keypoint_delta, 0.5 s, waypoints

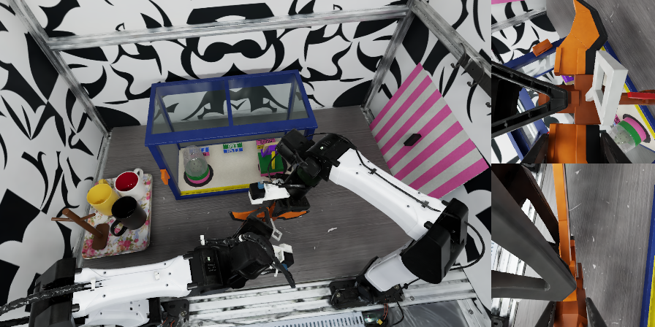R 59 668 299, -47 86 -20, -29 6 96, 26. L 19 662 276, 33 41 85, -47 85 -24, 43. Camera 889, -2 83 56, 100 3 0

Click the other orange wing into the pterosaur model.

R500500499490498521504495472 L501501500525466507486538487
